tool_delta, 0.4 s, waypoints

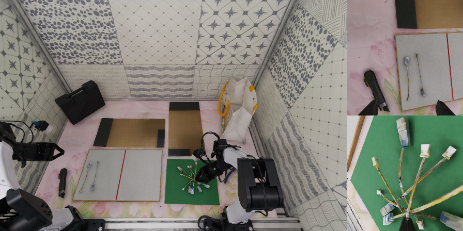R 116 858 314, -60 79 -12, 64 57 51, 1. L -479 667 352, 25 87 42, 97 -22 -11, 63. Camera 896, 0 77 63, 100 0 0

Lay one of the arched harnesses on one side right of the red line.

R502501499500499500499 L499500500500500500499
